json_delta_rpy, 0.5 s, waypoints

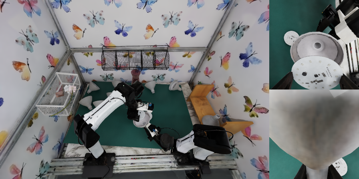R 186 -4 128, 77 62 -14, 63 -74 23, 33. L 204 53 251, -6 -35 -93, -99 17 0, 78. Camera -149 81 885, 66 0 -75, 0 -100 1

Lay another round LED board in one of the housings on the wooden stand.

{"right": {"position": {"x": -3.7, "y": 4.9, "z": 14.3}, "rotation": {"roll": 3.3, "pitch": -1.1, "yaw": 1.2}, "grip": 0.00}, "left": {"position": {"x": -7.4, "y": -1.6, "z": 2.7}, "rotation": {"roll": -1.6, "pitch": 0.8, "yaw": -0.9}, "grip": 0.77}}
